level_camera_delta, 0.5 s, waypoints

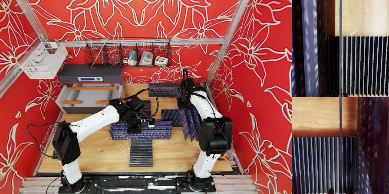R 226 738 534, 0 95 32, 100 -1 2, 14. L -46 740 370, 34 94 -2, 0 -2 -100, 2. Camera 873, -1 76 64, 100 2 0

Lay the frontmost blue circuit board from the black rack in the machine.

R497459500498502499502 L494486491498501503498
